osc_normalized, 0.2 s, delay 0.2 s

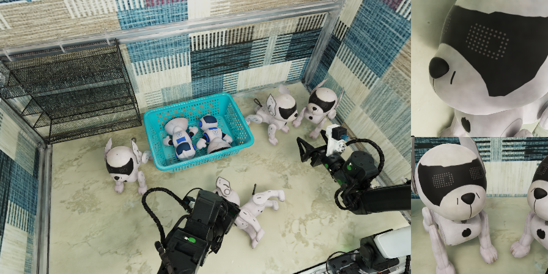R 373 -308 136, 100 4 -9, 3 -100 -6, 92. L 218 50 96, 25 -60 -76, 46 -62 64, 91. Camera 35 182 823, 54 -19 -82, -32 -95 1

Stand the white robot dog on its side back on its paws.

[0.000, 0.000, 0.000, 0.000, 0.000, 0.000, -1.00, 0.015, -0.044, -0.086, 0.020, 0.019, -0.003, -1.00]
